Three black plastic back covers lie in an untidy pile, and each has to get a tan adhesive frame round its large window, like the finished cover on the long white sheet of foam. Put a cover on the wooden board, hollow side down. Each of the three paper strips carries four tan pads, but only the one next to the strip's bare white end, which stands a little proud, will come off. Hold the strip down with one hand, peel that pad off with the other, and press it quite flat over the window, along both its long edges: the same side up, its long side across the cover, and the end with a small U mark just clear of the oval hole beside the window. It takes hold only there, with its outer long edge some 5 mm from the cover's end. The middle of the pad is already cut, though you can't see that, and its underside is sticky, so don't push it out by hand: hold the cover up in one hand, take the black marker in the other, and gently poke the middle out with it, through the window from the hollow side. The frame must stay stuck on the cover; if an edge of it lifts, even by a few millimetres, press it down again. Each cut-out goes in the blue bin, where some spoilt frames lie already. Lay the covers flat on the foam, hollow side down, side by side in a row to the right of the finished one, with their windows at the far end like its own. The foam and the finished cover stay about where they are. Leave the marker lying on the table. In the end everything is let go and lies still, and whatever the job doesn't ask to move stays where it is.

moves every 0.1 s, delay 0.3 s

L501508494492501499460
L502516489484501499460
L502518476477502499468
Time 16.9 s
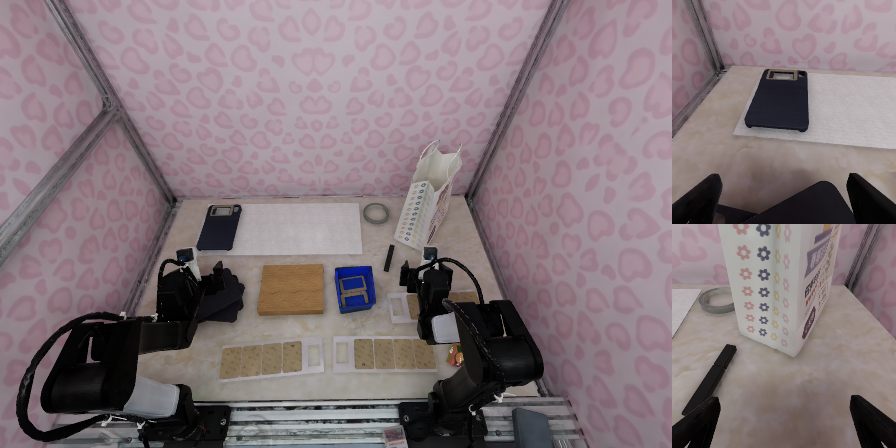C550 R567700378514535593599495487094 L405695374492533594599496510094

L503515468473503499489
L503513458467505498495
L504517450461506497500
L505517440454507497500
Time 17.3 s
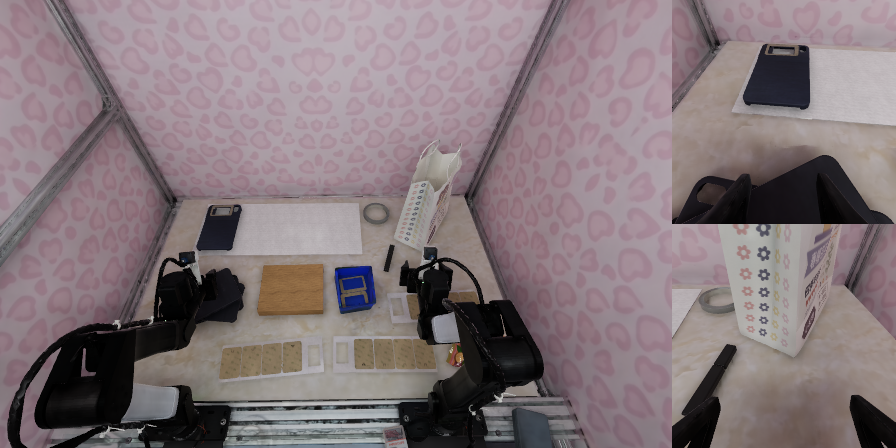C550 R567700378514535593599495487094 L405700370493546588599497510048

L506516430449508497500
L506508426445508497500
L505500423444508497500
L502493456463506498500
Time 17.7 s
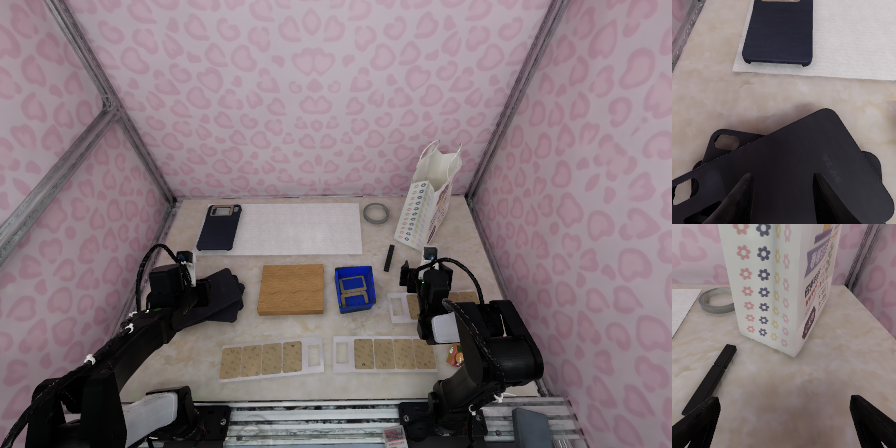C550 R567700378514535593599495487094 L405700358496575566600498508045

L499489487482504499500
L499493496493502499500
L500495499497501499500
L500497497
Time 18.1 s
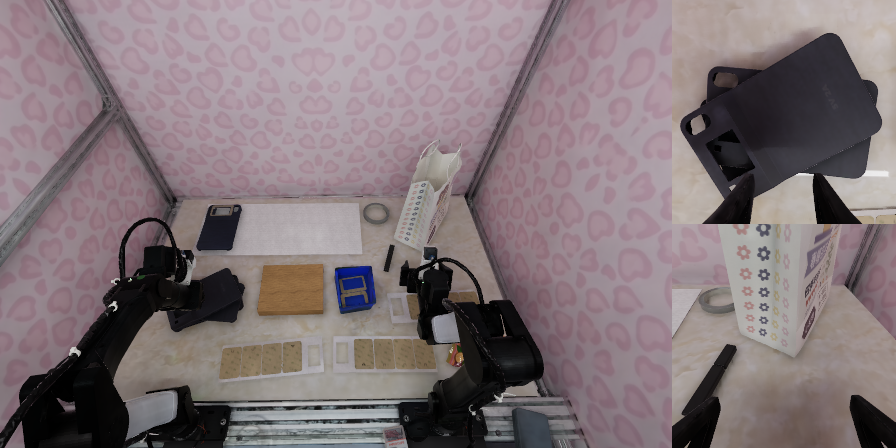C550 R567700378514535593599495487094 L405697348500594535600499503045

L501497496
L501497497
L501497498
L500497499
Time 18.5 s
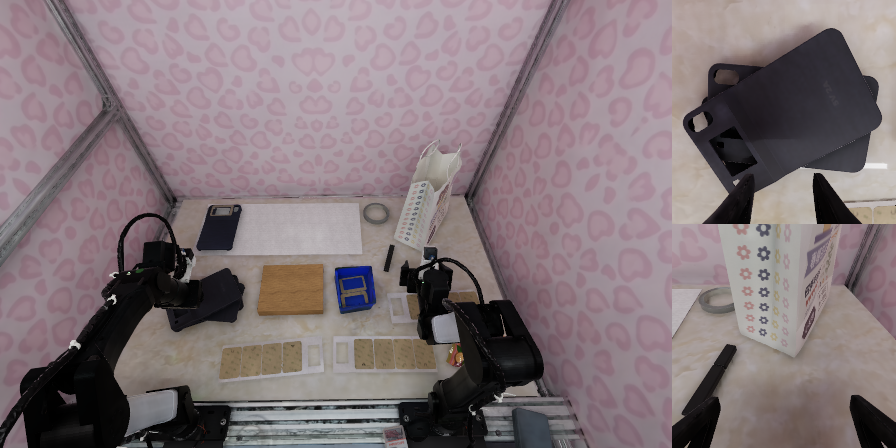C550 R567700378514535593599495487094 L405696349500594534600499503045

L501498499
hold
hold
hold
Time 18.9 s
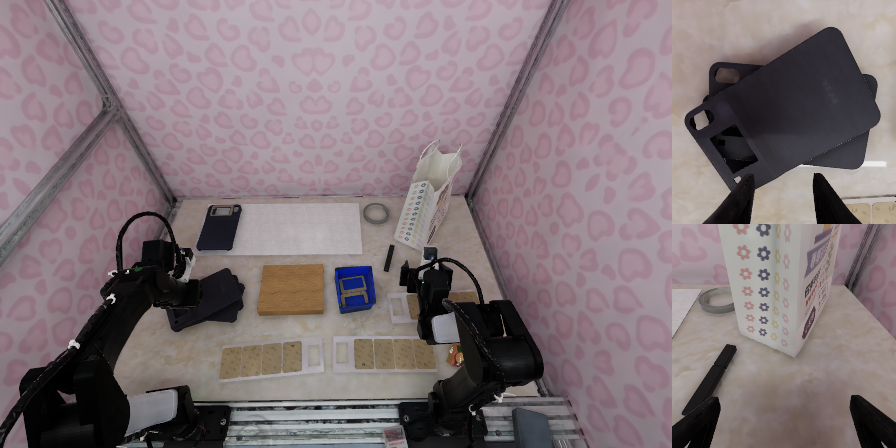C550 R567700378514535593599495487094 L404695348500594533600499503045

hold
hold
L496504497496497499500
L492508494492493499500
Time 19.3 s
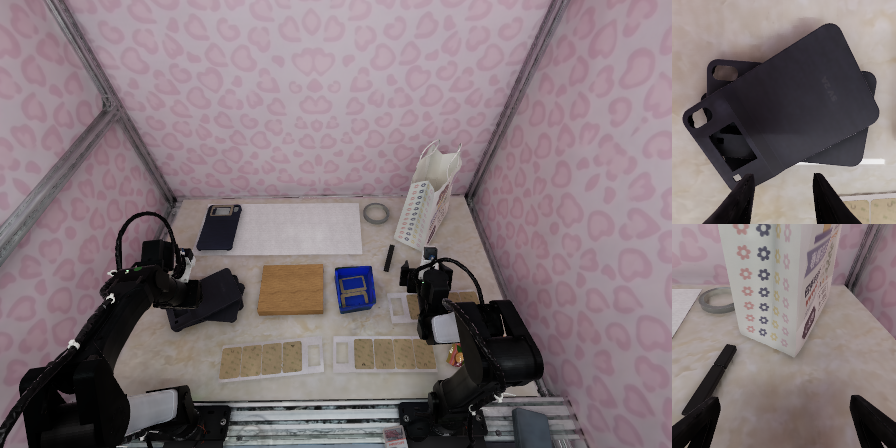C550 R567700378514535593599495487094 L405695348501595532600498503045

L471518488484475493500
L452527481478458489500
L445529484479454489500
L452528488482459490500
L472524499491476495500
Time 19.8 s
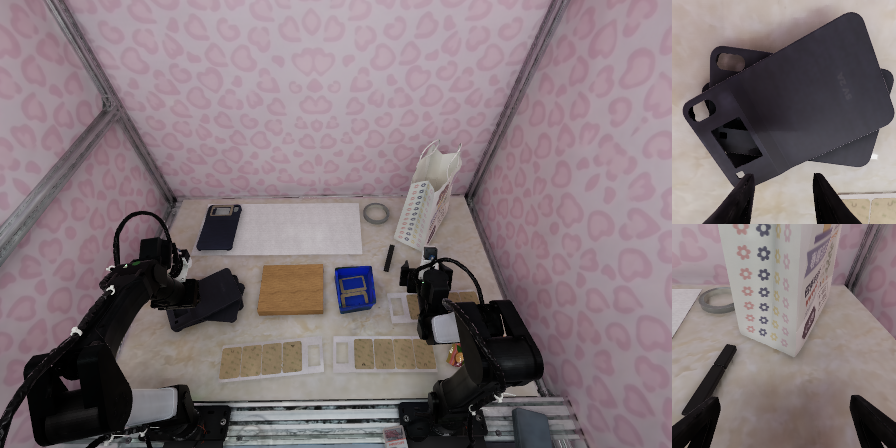C550 R567700378514535593599495487094 L397699347501598521598495521045

L485522507498489499500
L498520502499496500500
L503520495497498499500
L505518490496498498500
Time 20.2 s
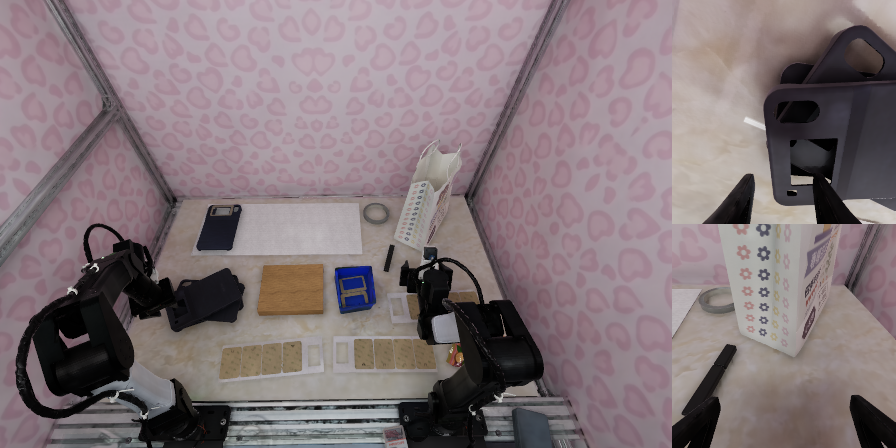C550 R567700378514535593599495487094 L383707346503600508586493550045

L506515488495498498500
L505510490496498499500
L504509491496498499500
L504508491496498499500
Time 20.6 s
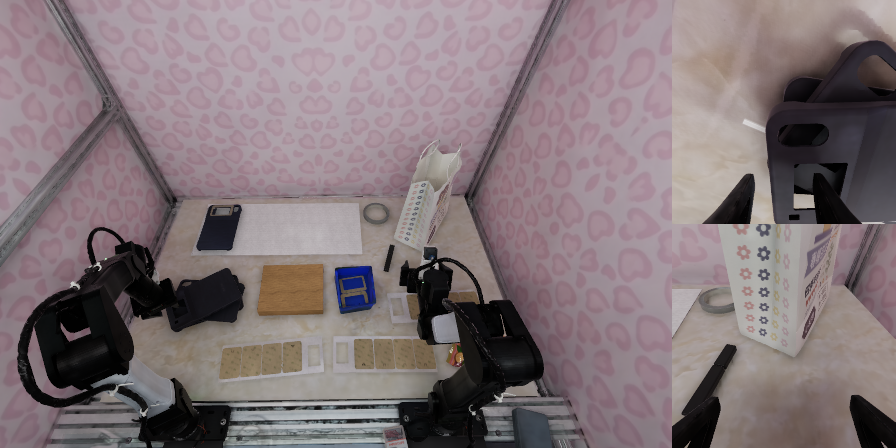C550 R567700378514535593599495487094 L382711347503600508586493551045

L505508491496498499500
L504508491497498499500
L503506493
L502503497
hold
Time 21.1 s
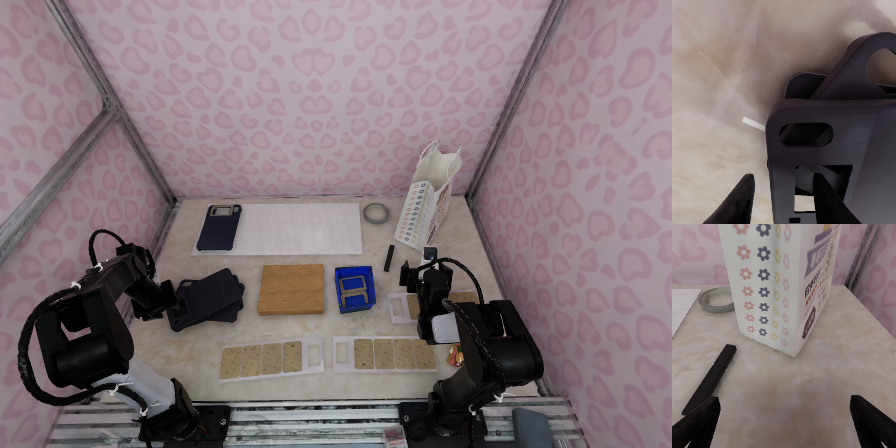C550 R567700378514535593599495487094 L383712345504600507585493553045

hold
hold
hold
hold
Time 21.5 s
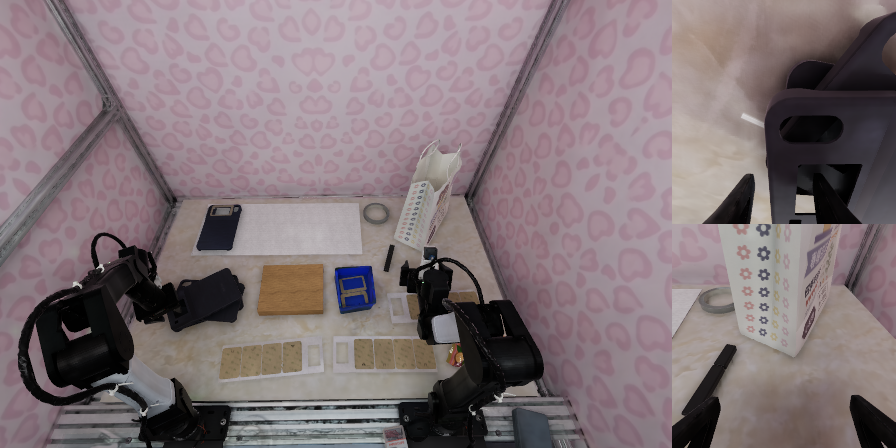C550 R567700378514535593599495487094 L384713345504600506584493553045

L500499500500500500460
L500500500500500500460
L501499499499500499476
L502498499499500499484
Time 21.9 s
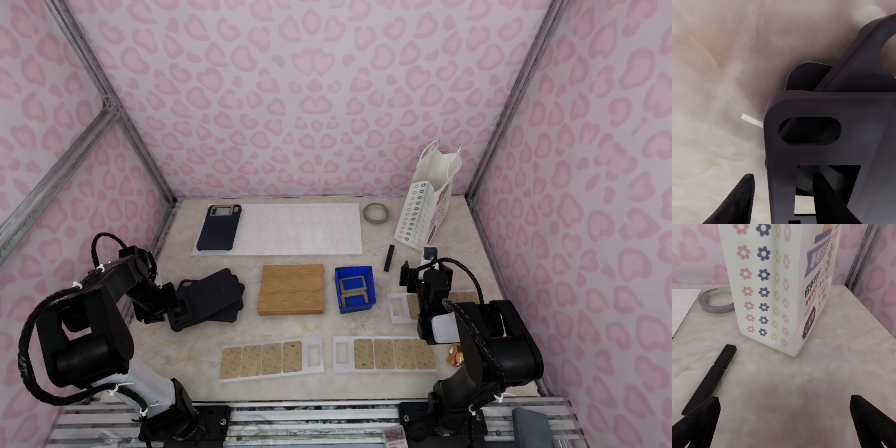C550 R567700378514535593599495487094 L384713345504600506584493553025

L503487496498500498484
L505477492497500498484
L516469497498509498490
L526464504500519499490
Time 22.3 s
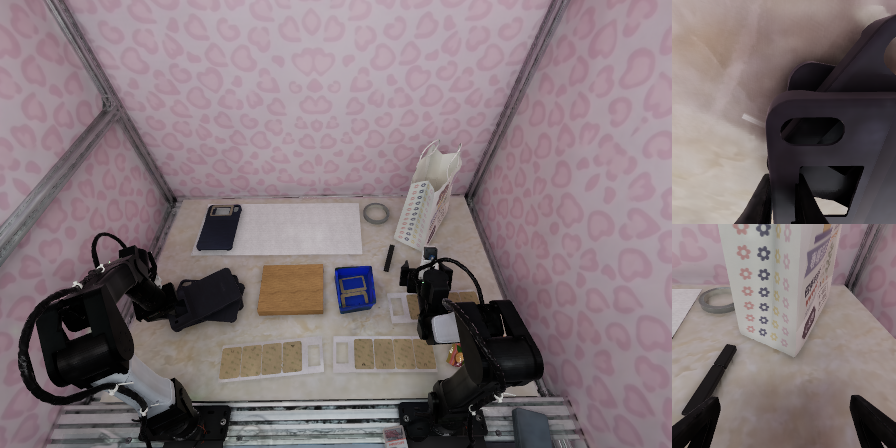C550 R567700378514535593599495487094 L383713344503600505584494553018

L545468516502536501490
L559474524503550502490
L569482527502557502490
L570487526502558502490
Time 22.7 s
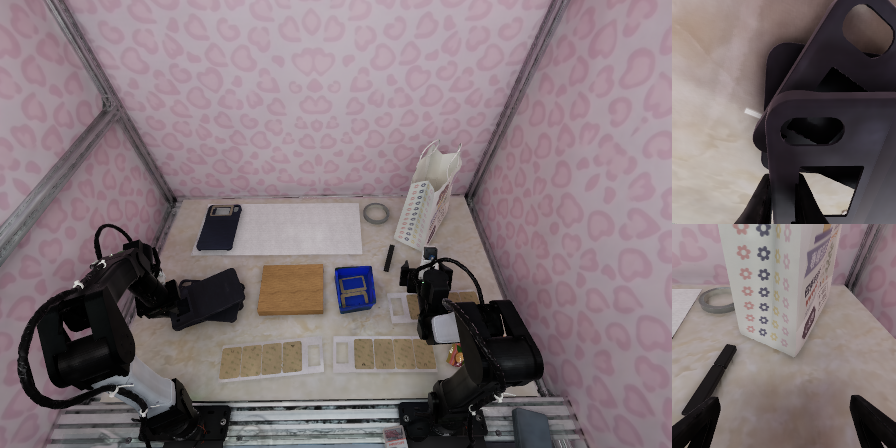C550 R567700378514535593599495487094 L391707346505600502591495541018

L568493525500557502490
L566497523499557502490
L566497523498558503490
L566496523498559503490
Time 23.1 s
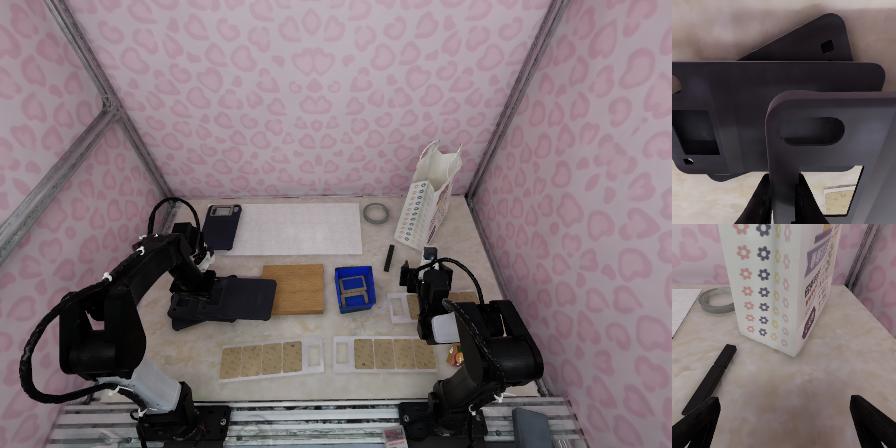C550 R567700378514535593599495487094 L416703355504600501598496481018

L566495521497559502490
L564495519496560501490
L564498519496561502490
L564501519496562503490
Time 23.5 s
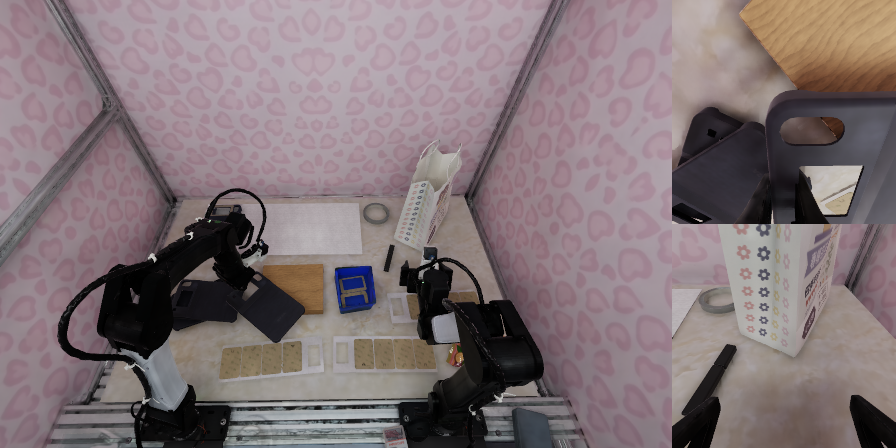C550 R567700378514535593599495487094 L440704363501600498570498429018

L558502519497557503490
L551501518498551503490
L534498515500533501490
L523495514501516499490
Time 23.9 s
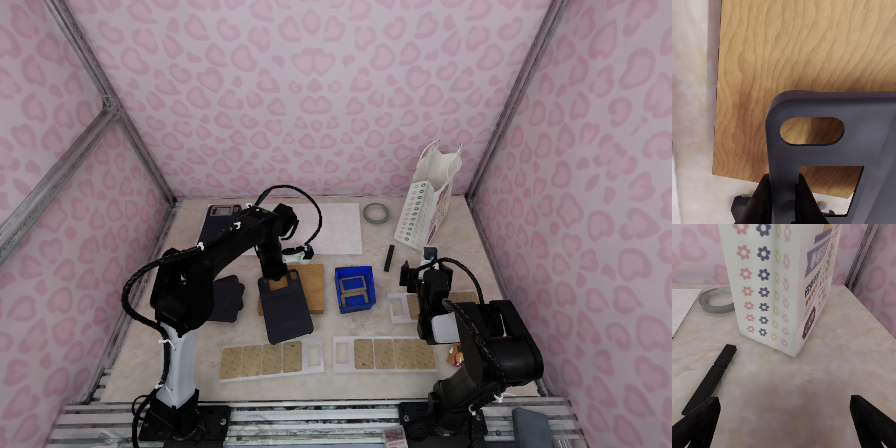C550 R567700378514535593599495487094 L464706372498600497518498402018

L508494506500507499490
L502494502499503500490
L498496497498502500490
L498496498
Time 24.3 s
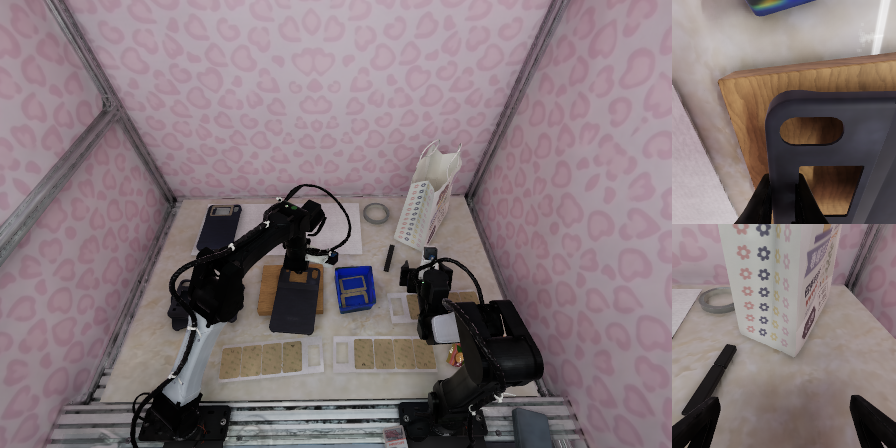C550 R567700378514535593599495487094 L475707377498600501493501400018

L499497499
L499497499
L499497499
L499498499
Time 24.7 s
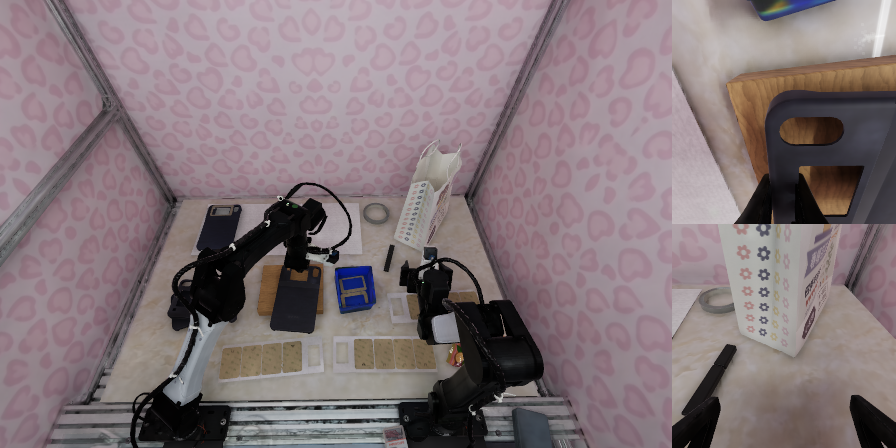C550 R567700378514535593599495487094 L475706377498600500493500400018

hold
hold
hold
hold
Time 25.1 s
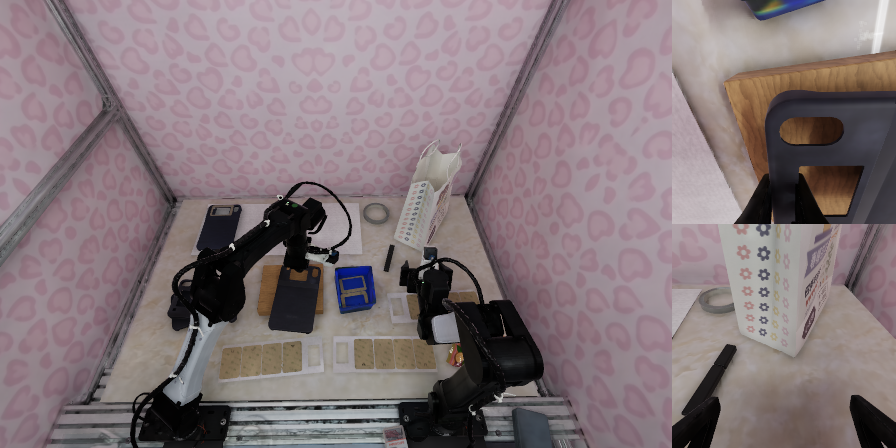C550 R567700378514535593599495487094 L475706377498600499491499400018

hold
hold
hold
L501501502
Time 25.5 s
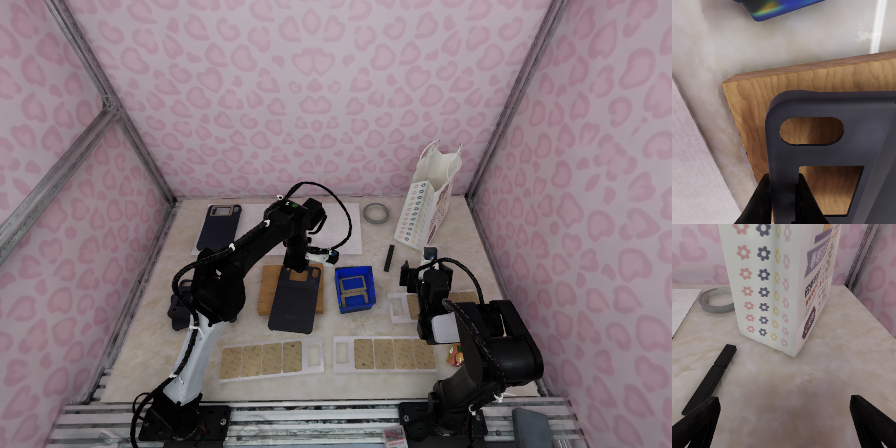C550 R567700378514535593599495487094 L475706376498600499491499400018

L502503503501500499490
L502508503502500499490
L502514503503500498490
L499516499501500500490
L497512496499500501490
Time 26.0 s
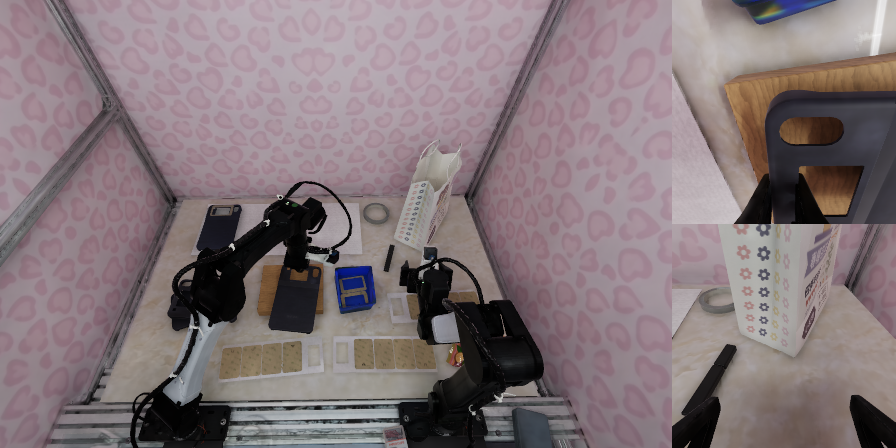C550 R567700378514535593599495487094 L475706377499600500491499400018

hold
hold
hold
hold
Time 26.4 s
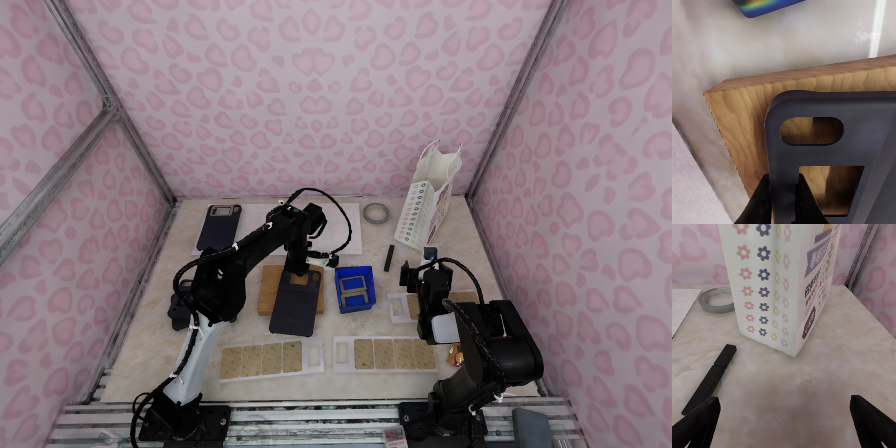C550 R567700378514535593599494487094 L475711376498600498491498400018

L498500499
L498499499
L498499499
L499499498
L499499498
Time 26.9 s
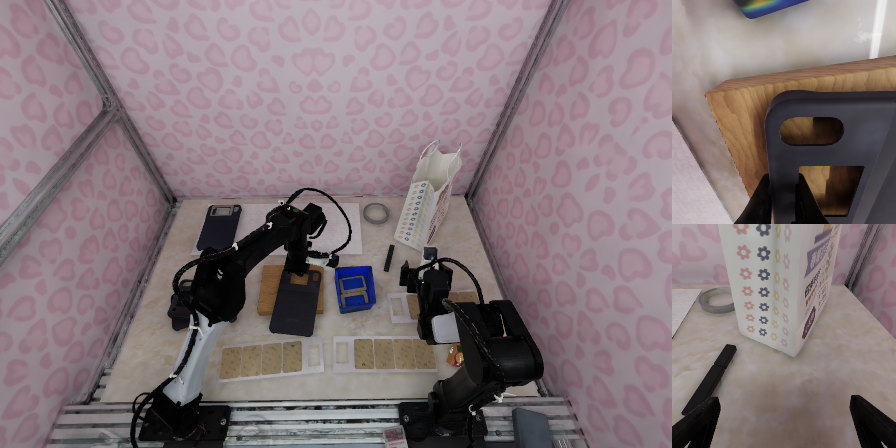C550 R567700378514535593599494487094 L475711376498600499491498400018

L499499499
L498499499
L498499499
L499499499
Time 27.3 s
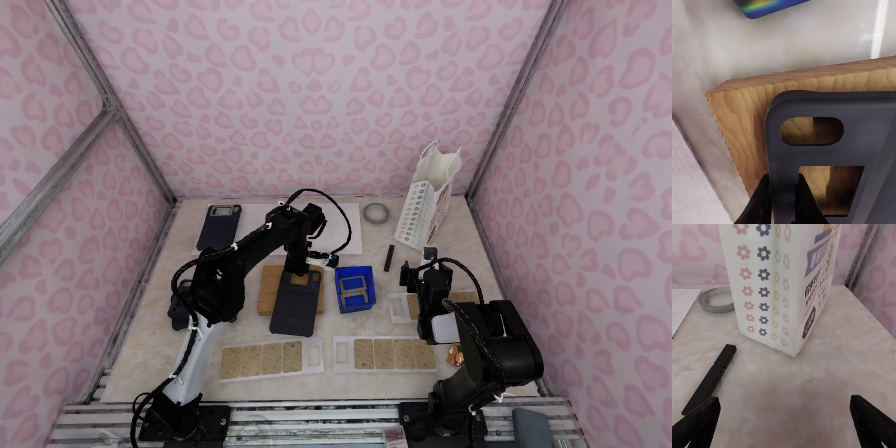C550 R567700378514535593599494487094 L475711376499600499491499400018

R500500500500500500474 L499500499500500500520
R500500500500500500474 L499501499500500500520
R500500500500500500485 L500497500501500500517
L503489504504500498500
L504475507508500496500
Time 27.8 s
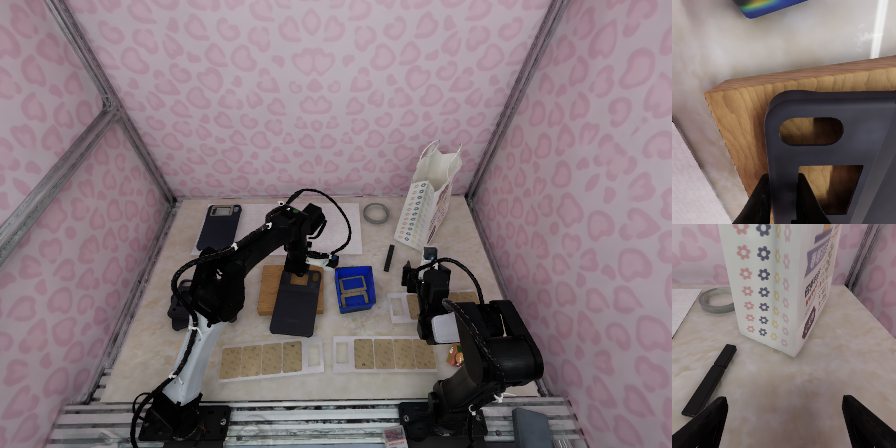C550 R567700378514535593599494487069 L474712375498600497491497400036

L503462509511500493500
R499507493493501500500 L509450508516501489500
R499513487486502500500 L515446506520502486500
R491514470479503501500 L526452488522505483500
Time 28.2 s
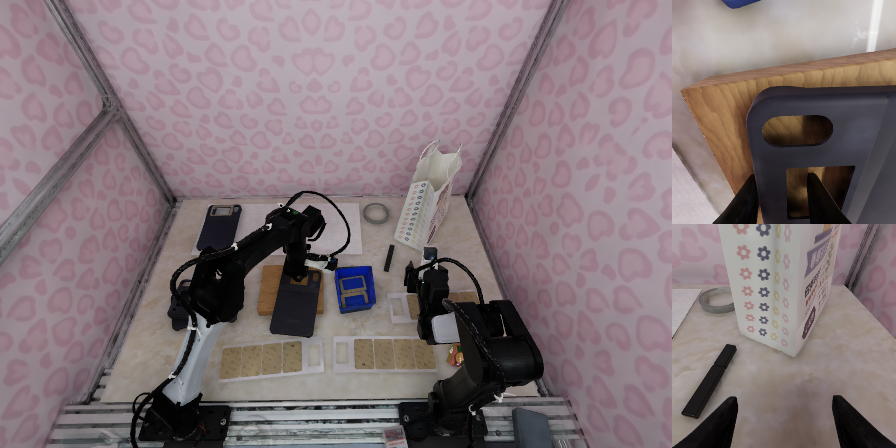C550 R567700378514535593599494487068 L474710374498600498491498400036

R484512457476504501500 L536459474523508480500
R478509445473505501500 L547468454524511478500
R480512437470507499500 L554471448525511474500
R480512431467508499500 L554475444526510472500
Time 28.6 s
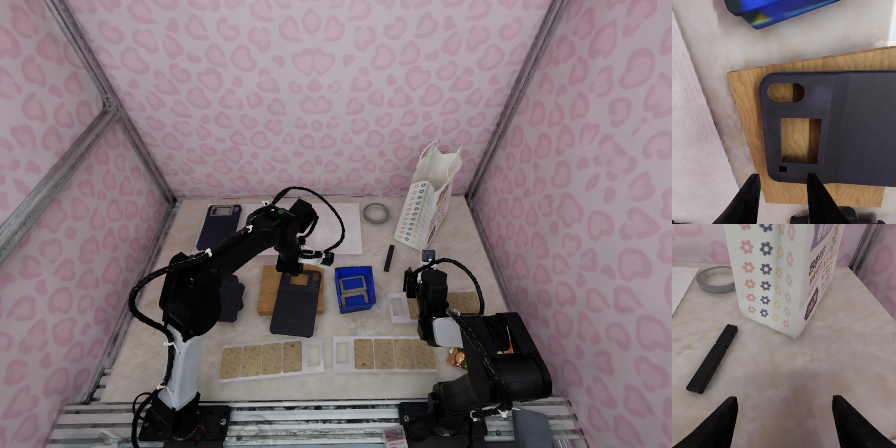C550 R563702372513548587599493489068 L474697367508599512488513402036

R481510427465509499500 L553476443526508471500
R476510425464509501500 L552487445525507471500
R473510424464510502500 L553495448524505471500
R465518426464510504500 L552505451521504472500
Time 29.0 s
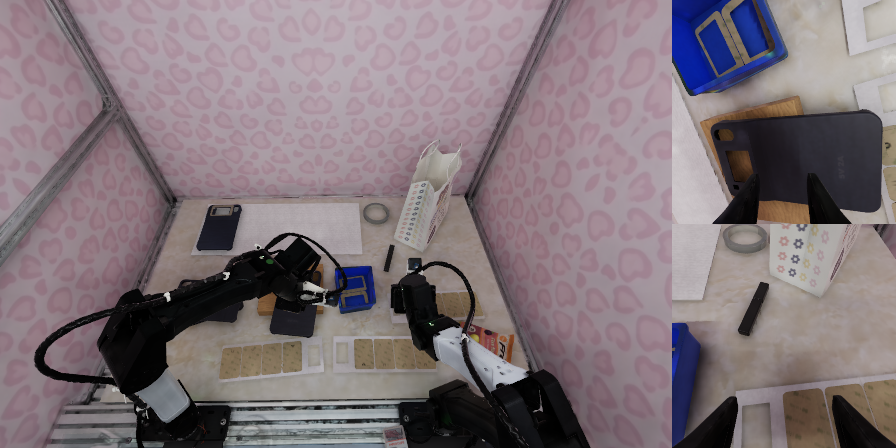C550 R550701355510567574600493493068 L483695339527593525474532409036

R460524429464510505500 L553508451520503472500
R455529431465508506500 L547503462517502474500
R450527433466506508500 L540498472514501476500
R463517453477503505500 L527495491508498483500
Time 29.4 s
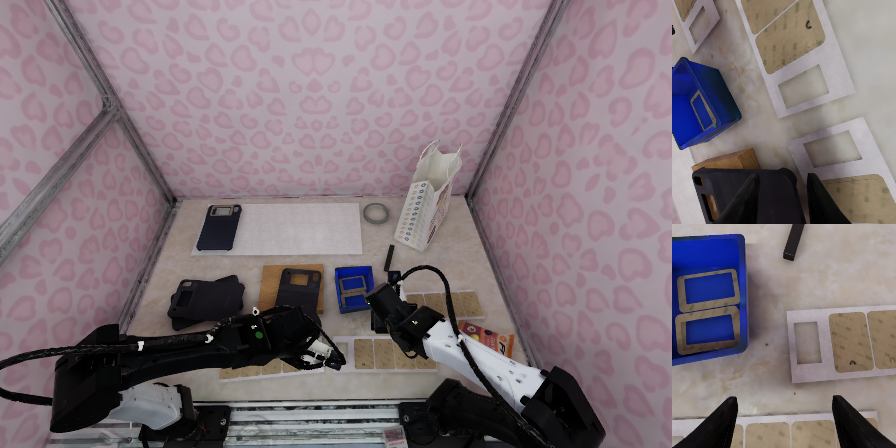C550 R534704336506588548600496496068 L491706314544583533465550421036

R477509473487500501500 L515499500503497490500
R493502488494501499500 L512495504501497493500
R499499494496501498500 L513493504501497493500
R501498495497501498500 L514492504501497493500
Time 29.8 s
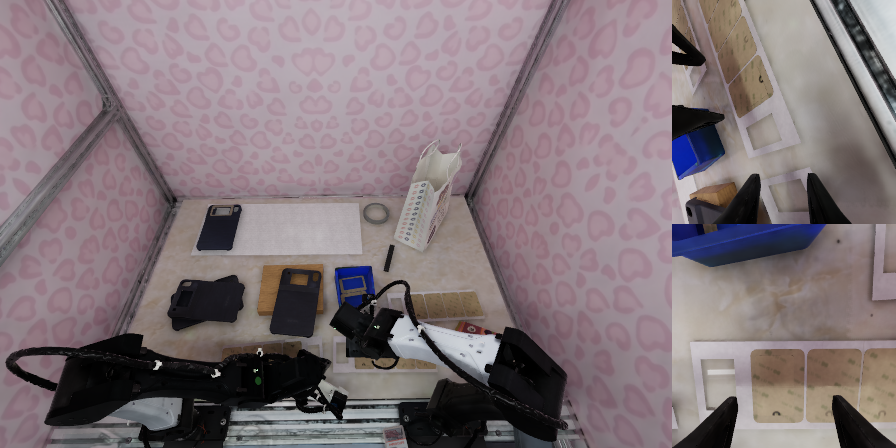C550 R520711321501597525600500497068 L495711305553576537465559427036

R501498496497501498500 L514492504501497493500
R503498496498501498500 L514491504501497493500
R503498496498500498500 L514492504501497493500
R503498496 L513491504501498493500
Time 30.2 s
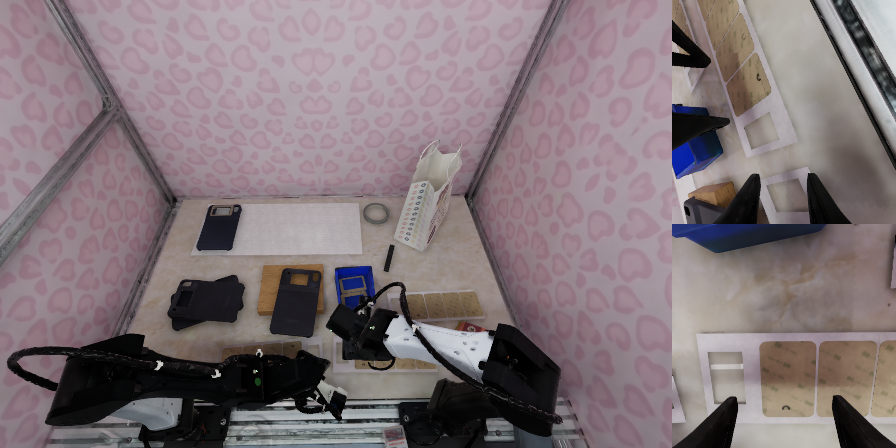C550 R520712320500597523600501497068 L495711305553577537465559427036

R502499497 L512491503501499493500
R502500498 L510491502501499495500
L507494501500500497500
L504496501
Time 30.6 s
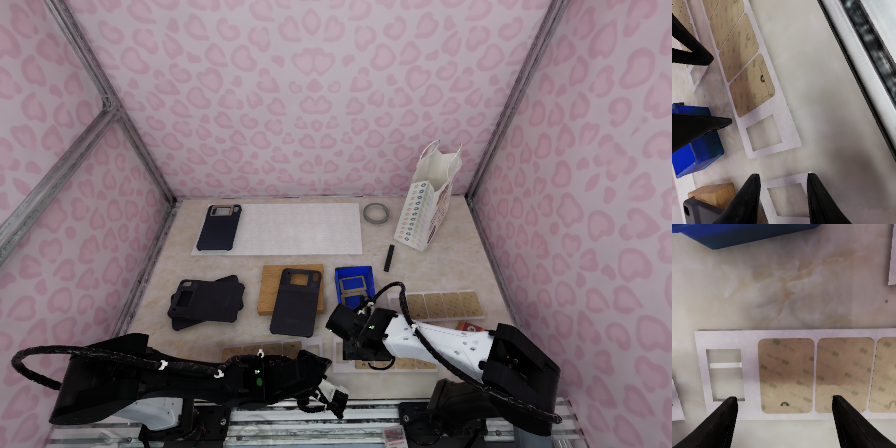C550 R520711319501598522600499497068 L497711306555575538468561427036

L503497500
L502497500
hold
hold
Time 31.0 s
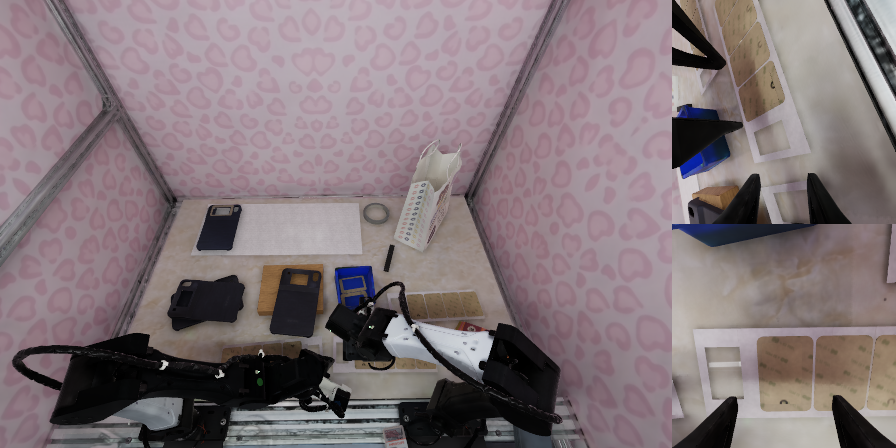C550 R520711319502598522600499497068 L498709306556573539470562427036

hold
R500500500 L505496501502500496464
L509492503505499492464
R499503501500500501500 L518495505507498489484
R498506502501500502500 L523501506508498488500
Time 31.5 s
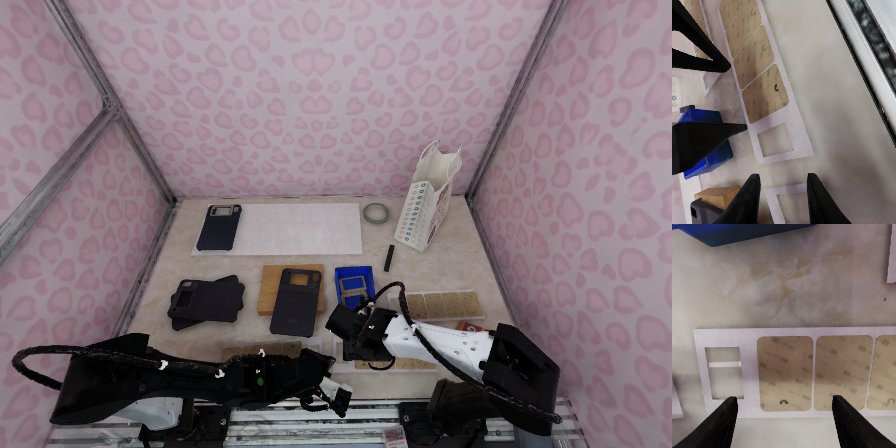C550 R520711319502598522600499497068 L499709306557572539471562427017

R496513504502500503500 L519515506507499492500
R496521505502500503500 L515521506505500495500
R499525503 L507521504504500497500
R500525502 L502521502503500498500
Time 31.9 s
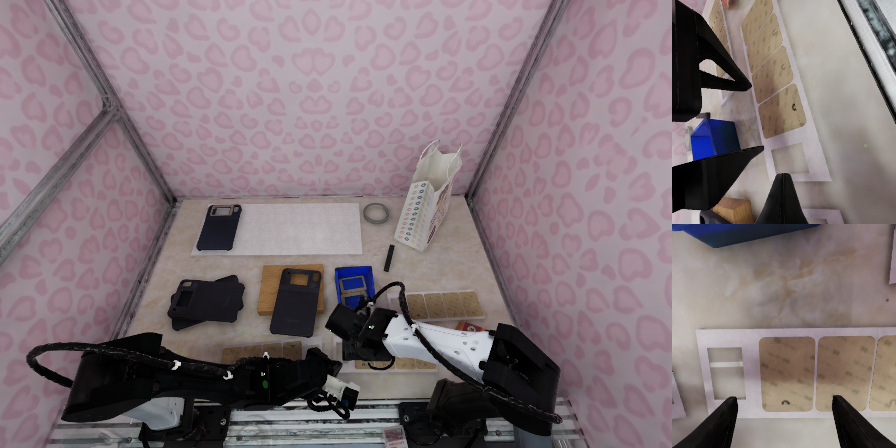C550 R519711320500597523600501497068 L506709308563565543478568430000

R501520501500500500500 L498518502503500497500
R502516501 L496518501503500497500
R503511500 L492520500502500501500
R506509498499500499500 L489521500501500504500
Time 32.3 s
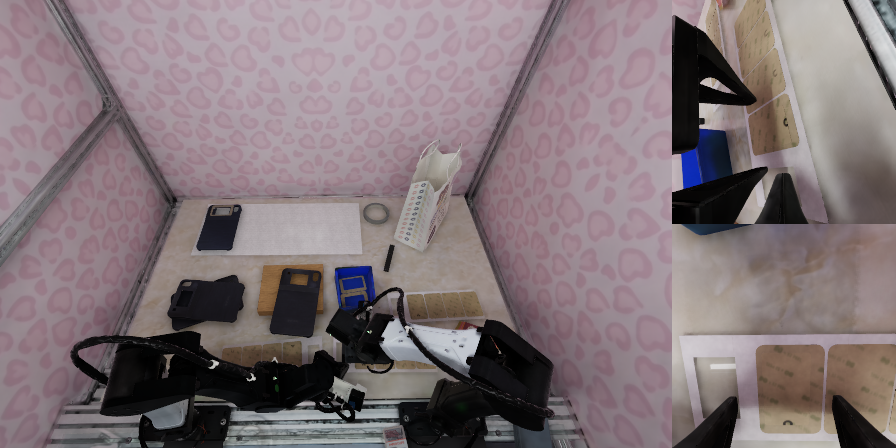C550 R519718319500597523600501497068 L509715308565563543479569431000

R506507498 L490515500501500504500
R505505499 L489513500501500504500
R505505499 L488513499501500505500
R505505499 L488513499501500505500
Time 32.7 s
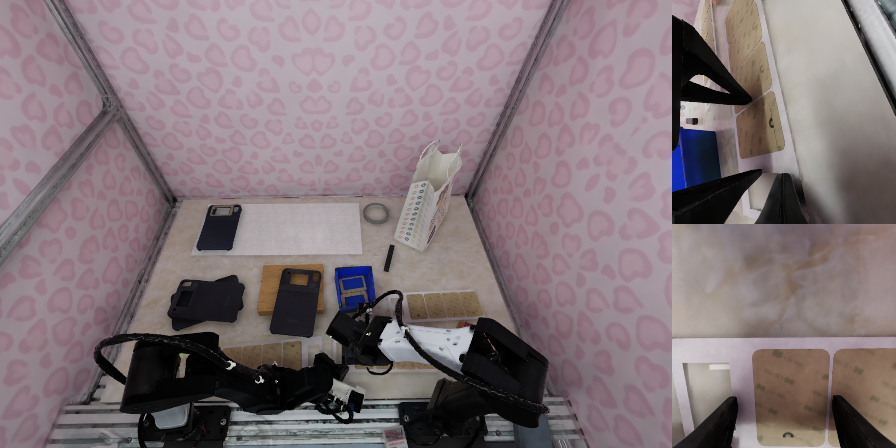C550 R519720319500597522600501497068 L509719309565561544481570431000

R505505499 L488513499501500505500
R505505499 L488513499501500505500
R504505499 L488513499500500505500
R503504499 L488513499500500506500
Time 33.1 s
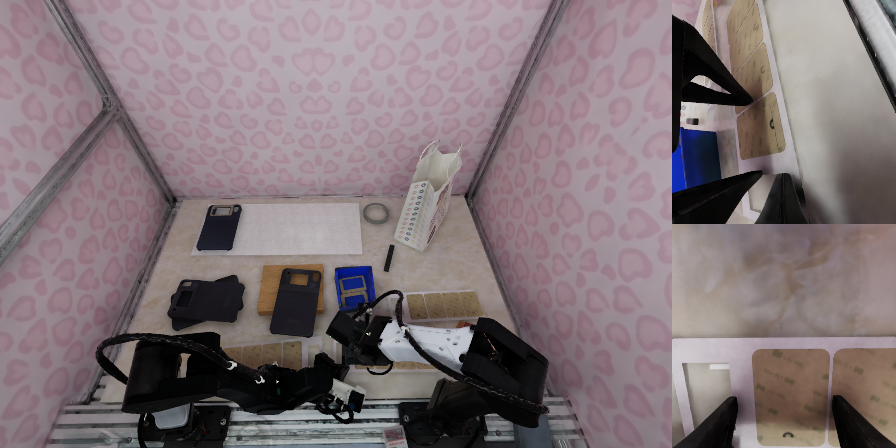C550 R520720319500597522600501497068 L509719309566561544481570431000

R503504499 L489513499500500506500
R503504499 L489512499500500506500
R503504499 L490512499499500506500
R503504499 L490512499499500506500
